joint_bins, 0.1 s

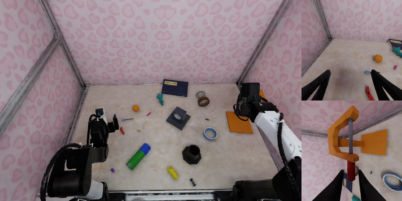R joints -1 80 69 -35 24 95, 383 -382 229, 61 -42 -67, -70 10 -70, 34. L joints 3 85 19 49 -1 -2, 385 327 121, 95 7 -29, 9 -100 4, 93. Camera -108 85 871, 63 -1 -78, -1 -100 0

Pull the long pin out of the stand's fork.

128 127 126 129 129 128 0 128 128 128 128 128 128 255
